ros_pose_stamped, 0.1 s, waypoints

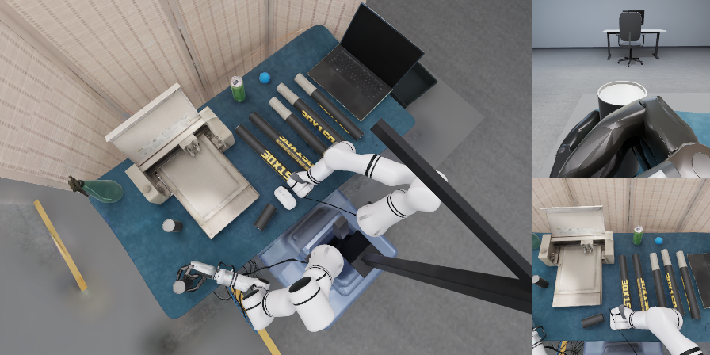R 286 -236 46, 50 0 -86, 6 -100 3, 48, tips -27 92 121, -37 132 138, -36 83 85, -46 84 66, -63 80 59. L 255 569 90, -6 98 -18, 100 6 -1, 47, tips 7 91 121, 21 130 144, 23 80 81, 36 84 68, 53 80 60. Camera 188 199 1258, 15 -13 -98, -65 -76 0
right_pose: {position: {x: 0.2860, y: -0.2355, z: 0.0461}, orientation: {x: 0.965, y: 0.033, z: 0.261, w: 0.008}}
right_gripper: {position: 0.0476}
right_thumb: {thumb_x: -0.0268, thumb_y: 0.0922, thumb_z: 0.1210}
right_index: {index_x: -0.0374, index_y: 0.1318, index_z: 0.1384}
right_middle: {middle_x: -0.0363, middle_y: 0.0834, middle_z: 0.0846}
right_ring: {ring_x: -0.0463, ring_y: 0.0843, ring_z: 0.0660}
right_little: {little_x: -0.0630, little_y: 0.0801, little_z: 0.0587}
left_pose: {position: {x: 0.2553, y: 0.5688, z: 0.0902}, orientation: {x: -0.529, y: -0.556, z: -0.437, w: 0.469}}
left_gripper: {position: 0.0472}
left_thumb: {thumb_x: 0.0071, thumb_y: 0.0905, thumb_z: 0.1215}
left_index: {index_x: 0.0212, index_y: 0.1301, index_z: 0.1437}
left_middle: {middle_x: 0.0227, middle_y: 0.0800, middle_z: 0.0810}
left_ring: {ring_x: 0.0357, ring_y: 0.0837, ring_z: 0.0676}
left_little: {little_x: 0.0529, little_y: 0.0802, little_z: 0.0604}

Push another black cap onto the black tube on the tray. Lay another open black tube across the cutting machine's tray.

right_pose: {position: {x: 0.2876, y: -0.2349, z: 0.0830}, orientation: {x: 0.970, y: 0.034, z: 0.240, w: 0.010}}
right_gripper: {position: 0.0241}
left_pose: {position: {x: 0.2560, y: 0.5708, z: 0.1170}, orientation: {x: -0.527, y: -0.555, z: -0.442, w: 0.468}}
left_gripper: {position: 0.0236}
